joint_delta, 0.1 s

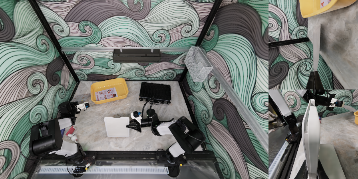R joints 34 89 20 50 -59 -1, 177 -11 142, -7 98 -16, 97 3 -25, 14. L joints 21 84 26 33 7 93, 375 422 120, 89 20 -42, -41 -10 -91, 0. Camera -127 -56 888, 64 0 -76, 0 -100 0

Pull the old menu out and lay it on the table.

R506505497485483516486 L497564464564488504499
